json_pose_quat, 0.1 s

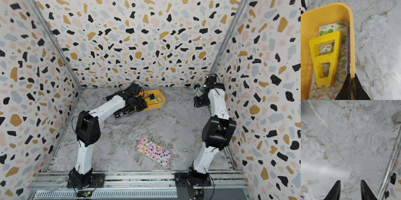R 410 -383 184, 28 7 -96, 22 -97 0, 31. L 429 -36 144, 29 -54 -79, -95 -28 -16, 6. Camera -123 -52 880, 64 -1 -77, -1 -100 1
{"right": {"position": [0.410, -0.383, 0.184], "rotation": [0.018, -0.983, -0.111, -0.147], "gripper": 0.031}, "left": {"position": [0.429, -0.036, 0.144], "rotation": [0.129, 0.741, -0.588, 0.298], "gripper": 0.006}}

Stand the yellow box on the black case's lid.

{"right": {"rotation": [0.019, -0.983, -0.111, -0.147]}, "left": {"position": [0.454, 0.015, 0.182], "rotation": [0.102, 0.743, -0.558, 0.354], "gripper": 0.000}}
